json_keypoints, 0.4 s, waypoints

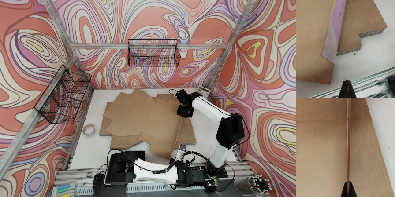R 346 -197 127, 14 -10 -99, -46 -89 2, 2. L 72 -96 122, 66 -24 -71, -33 -94 1, 0. Camera -104 102 887, 64 -6 -77, -7 -100 1
{"right": {"points": [329.1, -185.4, 245.0, 350.9, -187.6, 126.5, 341.0, -206.9, 127.0]}, "left": {"points": [-7.6, -67.8, 207.4, 68.7, -105.8, 122.3, 75.2, -86.9, 122.1]}}

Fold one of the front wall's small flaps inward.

{"right": {"points": [329.6, -185.3, 243.1, 350.2, -187.9, 124.5, 341.3, -205.8, 125.0]}, "left": {"points": [-7.0, -67.5, 206.0, 68.8, -104.9, 120.2, 75.5, -86.0, 120.3]}}
